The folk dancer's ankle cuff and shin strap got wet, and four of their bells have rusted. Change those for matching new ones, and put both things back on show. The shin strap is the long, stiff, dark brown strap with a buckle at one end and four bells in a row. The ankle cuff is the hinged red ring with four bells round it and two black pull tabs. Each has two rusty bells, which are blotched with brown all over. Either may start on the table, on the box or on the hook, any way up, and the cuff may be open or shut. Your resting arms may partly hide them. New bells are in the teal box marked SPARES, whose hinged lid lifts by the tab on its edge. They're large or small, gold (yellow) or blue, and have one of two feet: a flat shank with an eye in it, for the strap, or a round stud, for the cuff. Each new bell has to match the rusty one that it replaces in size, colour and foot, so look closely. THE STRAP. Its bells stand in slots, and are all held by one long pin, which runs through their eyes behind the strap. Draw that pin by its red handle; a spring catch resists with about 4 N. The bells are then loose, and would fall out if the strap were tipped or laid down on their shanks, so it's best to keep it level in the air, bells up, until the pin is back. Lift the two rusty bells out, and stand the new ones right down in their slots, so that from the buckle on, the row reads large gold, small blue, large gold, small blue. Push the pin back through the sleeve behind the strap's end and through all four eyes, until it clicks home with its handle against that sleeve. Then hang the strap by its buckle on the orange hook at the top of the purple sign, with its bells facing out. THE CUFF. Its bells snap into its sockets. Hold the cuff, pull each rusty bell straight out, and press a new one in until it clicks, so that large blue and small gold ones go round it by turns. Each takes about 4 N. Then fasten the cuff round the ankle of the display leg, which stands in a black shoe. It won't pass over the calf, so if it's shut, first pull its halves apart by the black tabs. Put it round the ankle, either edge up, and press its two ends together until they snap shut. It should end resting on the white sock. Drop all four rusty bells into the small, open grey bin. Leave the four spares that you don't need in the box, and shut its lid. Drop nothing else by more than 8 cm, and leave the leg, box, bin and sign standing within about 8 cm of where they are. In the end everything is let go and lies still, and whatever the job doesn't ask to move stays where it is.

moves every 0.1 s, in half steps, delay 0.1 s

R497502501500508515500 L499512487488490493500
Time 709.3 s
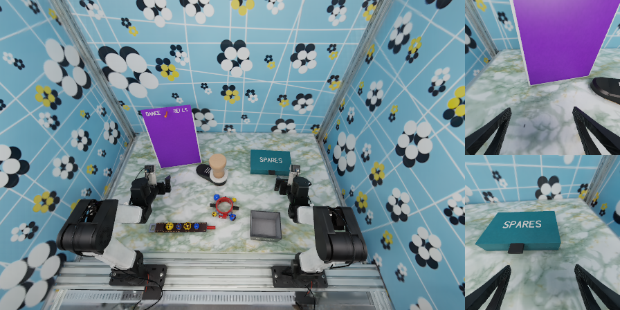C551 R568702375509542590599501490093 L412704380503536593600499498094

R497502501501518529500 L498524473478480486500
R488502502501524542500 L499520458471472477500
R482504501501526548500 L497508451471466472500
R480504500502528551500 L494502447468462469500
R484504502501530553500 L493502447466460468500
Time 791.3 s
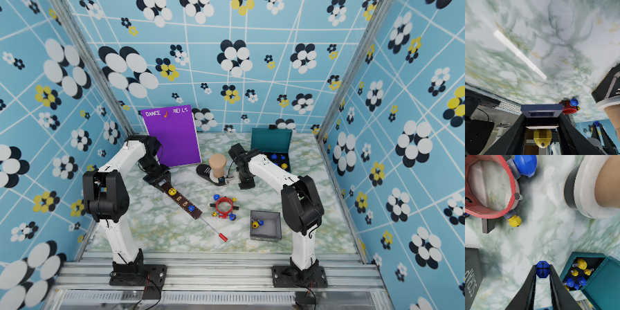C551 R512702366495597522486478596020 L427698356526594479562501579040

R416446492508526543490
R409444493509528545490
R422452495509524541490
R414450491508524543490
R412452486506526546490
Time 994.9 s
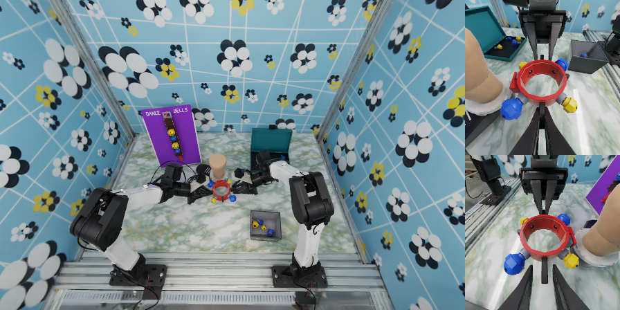C551 R501699358413549490489500599029 L478702355588545512515497401008

R497500507
R499500506
R499500506
hold
hold
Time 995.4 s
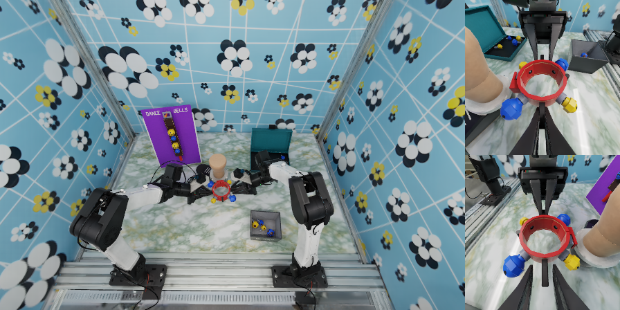C551 R501699358413549491490500599029 L477702355588545512515497401008

hold
hold
R500500500500500500471
R500500500498500499471
R500500500500500500489
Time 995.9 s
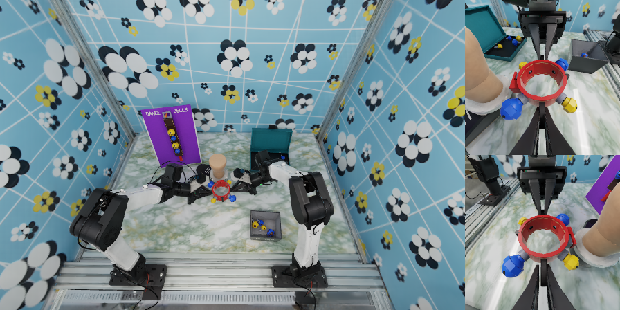C551 R501699358413549491490500600009 L477702355588545512515497401008

R500500500500500500493
R500500500500500500493
R500500500500500500493
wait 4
R501496509502508501493 L498496510501484498493
R502494520504518502493 L497490518501468498493
R507492518502532501493 L491490516501452498493
R514486519503542503493 L488488512502444496493
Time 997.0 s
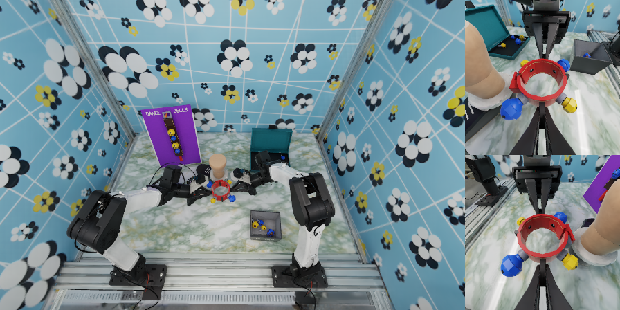C551 R501699359413549495494500600008 L476702355587546518522497402008

R519488512503550503493 L485492509501440498493
R521488511503554503493 L481494509503436499493
R519488511503556503493 L479498508503436499493
R519490512501558503493 L475500509503434499493
R519490512501560503493 L473500508502432501493
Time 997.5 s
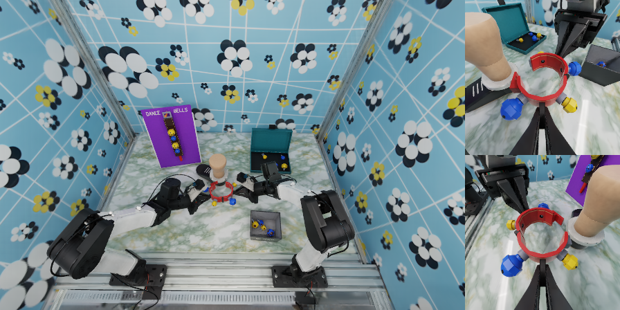C551 R504699354415550518521500598008 L475701350578546541548497412008

R520492513501562503493 L470500509504430502493
R517492512502550501493 L474500510504442502493
R512494512502536501493 L477500514506456502493
R509496515502526501493 L484500513506468502493
R507500509502520501493 L487502510506476502493
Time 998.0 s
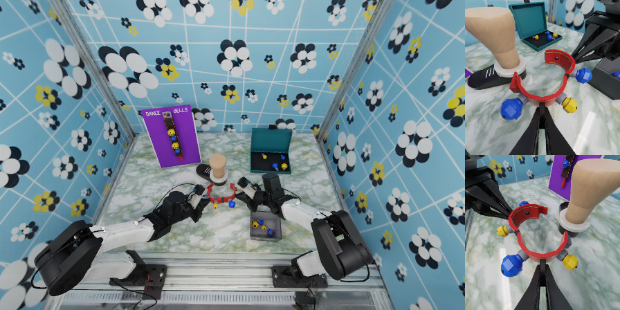C551 R506698350423551538545500590008 L474701346566547559568496427008

R507500503502516501493 L489502506506480502493
R506500501502514501493 L491502505506482502493
R504500500502512501493 L492500503507484503493
R504500502502510501493 L491498505507484503493
R502500505502508501493 L492498509507486503493
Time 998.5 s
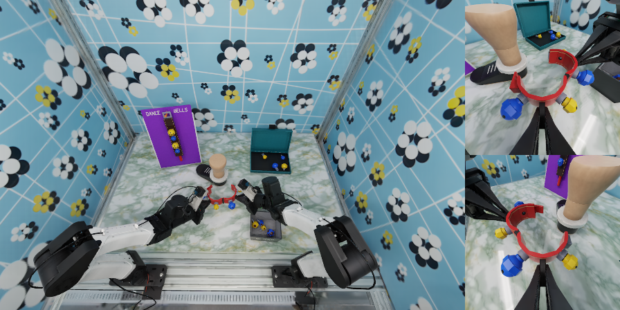C551 R507699348425551543550501587008 L475702344563547562572496430008

R503498508502506501493 L490498513507488503493
R502500510502506501493 L490498513507490503493
R503498508 L490498513507490503493
R503500508 L490498513507490503493
R503500508 L491498511507492505493
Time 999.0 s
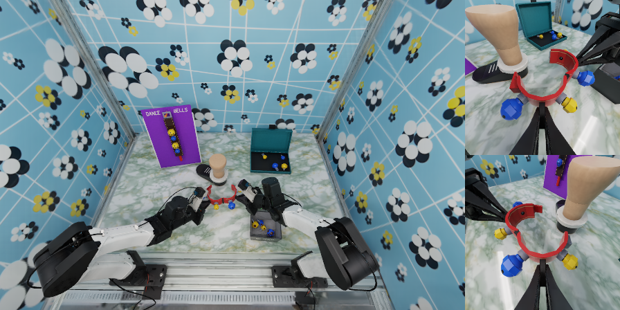C551 R507699348426551544551500586008 L474702344562547563573496432008

R502500505 L492500509505492504493
R503502503 L494502508503494503493
R504504502 L495502507
R504506500 L496504505
R503506499 L497504503
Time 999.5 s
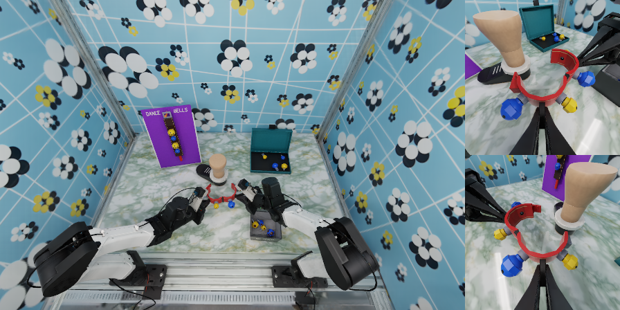C551 R506698349426549546552498586008 L474701345560545566575498433008

R501506498 L497504501
R501506498 L497504501
R501506498 L497504501
R501506498 L497504501
R501506498 L497504501
R501504498 L497504501
R501504498 L497504501
R501504498 L497504501
R501504498 L497504501
R498504510499500502493 L500504511501504503493
R493504521500502504493 L501504518501508503493
R493506532498502504493 L495506533501506503493
R491502540 L489502545503504503493
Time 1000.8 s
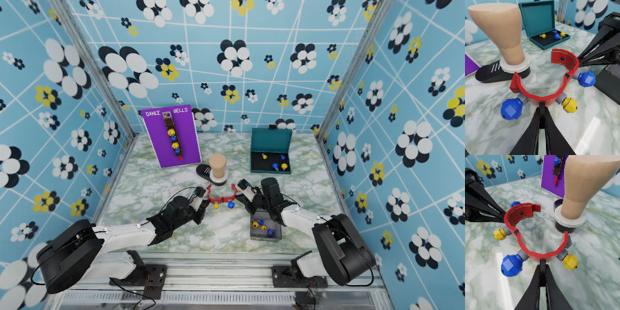C551 R506701350427551545553501585008 L474703346560548564574497433008

R494492534 L492494538506502502493
R497488523506498502493 L496490524508502501493
R498486510506498501493 L496488514508502501493
R498486510506498501493 L497488512506502501493
R498486510506498501493 L497488512506502501493
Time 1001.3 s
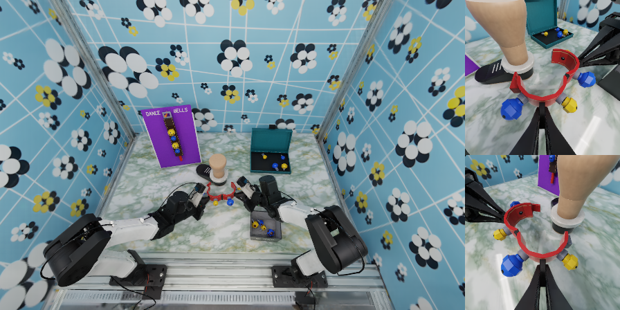C551 R505702353427551546555503584008 L473704350560549564574497433008

R498486510506498501493 L497488512506502501493
R495486522506496502493 L498488525506504501493
R492490534 L499490537504506500493
R491496546 L498494549503506499493
R490500548 L497498553
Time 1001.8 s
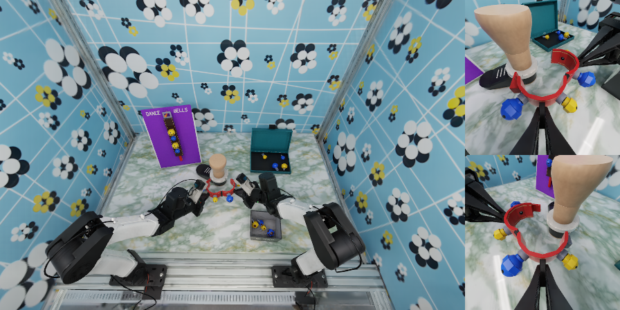C551 R505701358427550547555501584008 L472703354560547564573499432008

R489498550 L495498552
R489496550 L495498552
R488498547500492500493 L498498549
R487500545498492499493 L499498548500508500493
R485502539497482501493 L503500543500518500493
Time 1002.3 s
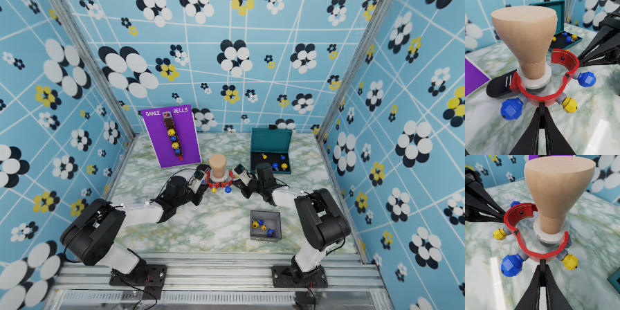C551 R503701369428550547555501584008 L471703366561547564573498432008

R484504532497474501493 L507500540500528500493
R487506520495464502493 L508502527498538499493
R487508505495456502493 L512504514498544499493
R489506495495452502493 L513504506498548499493
R491508490495450502493 L515504500496550498493
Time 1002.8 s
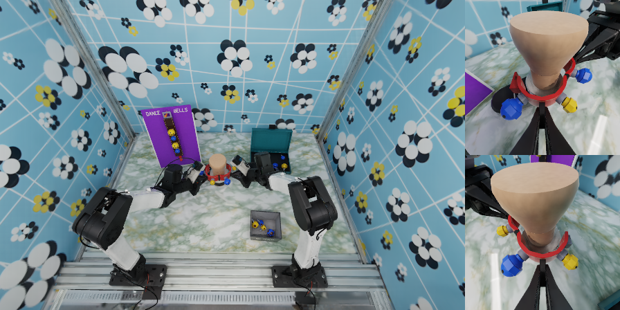C551 R501701380422551537544501590008 L469703376568547556564498423008

R493508486492450503493 L515506496496550498493
R493508482492450503493 L514506493496550500493
R493508475490450502493 L513508490494550499493
R494508473490452502493 L516508489494550499493
R493506480492454503493 L514508493494546498493
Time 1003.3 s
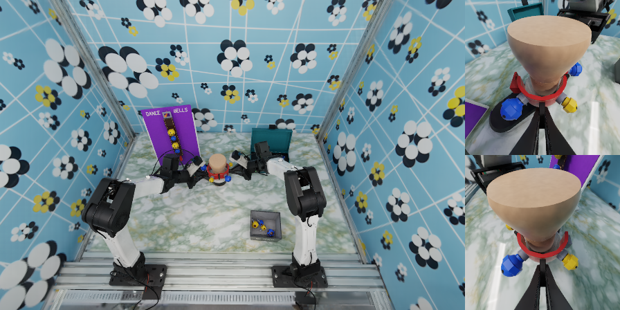C551 R499700385415550516519501598008 L470702381580547538544498410008

R491506485492456503493 L513508495494544498493
R494508484493466501493 L511508494494534498493
R496506483495476502493 L510508491494524498493
R500508476493480501493 L510508482493522497493
R500508476490480502493 L509510484493520497493
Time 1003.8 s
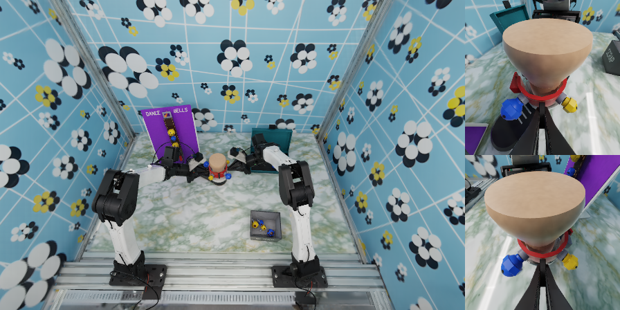C551 R497700388413550501500499600008 L471702384586546523526500404008

R497508477488480502493 L510510487490522498493
R498508475488480502493 L508510486490522498493
R498506473487480501493 L509508484490522498493
R498506473487478501493 L510508482488522497493
R497506481488480502493 L509506489491518496493
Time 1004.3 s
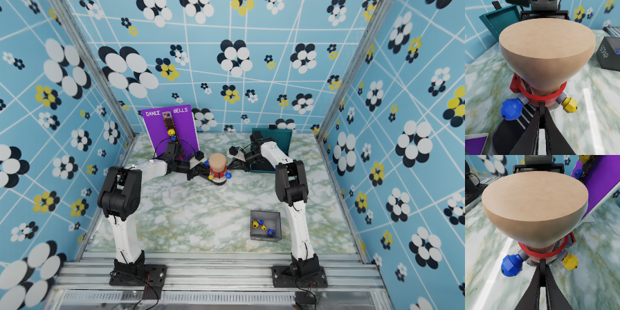C551 R496700389413550492490498599008 L472702386587547515517500401008

R495506487491484501493 L509506493491516496493
R494504489495486502493 L509502493495514496493
R496504483497488503493 L510502487496514494493
R497504477497490503493 L511502481496514494493
R497506481500494504493 L512504481497510492493
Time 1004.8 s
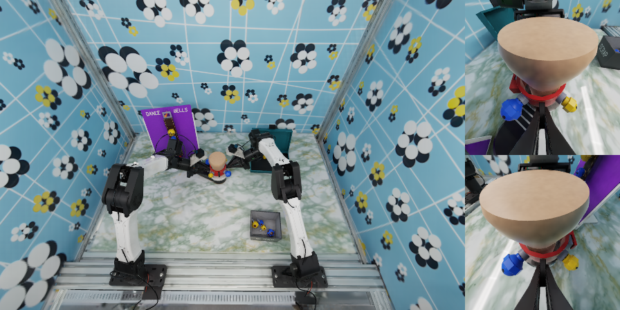C551 R495700392414550488486500599008 L472703388587548512514499401008

R495508487503498503493 L511506485499504493493
R497510481 L510508482497504492493
R501502477500500500493 L511504479498504490493
R503502473496498498493 L511502474493504491493
R503502473494498499493 L511502474492502492493
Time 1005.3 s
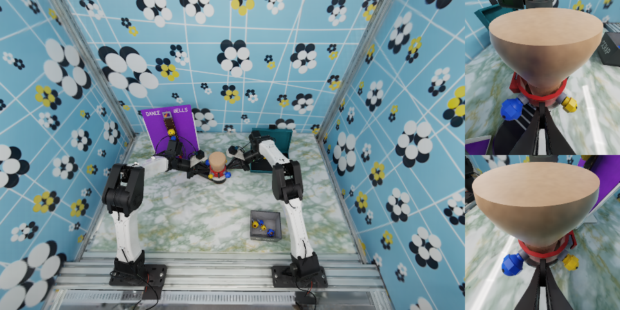C551 R495702391413548490487498599008 L472704388587548513514501401008

R502504475494496499493 L511502474490502493493
R502504475492496499493 L510502476490504493493
R502504475492496499493 L510502476490504493493
R502504475492496499493 L510502476490504493493
R502504475492496499493 L510502476490504493493
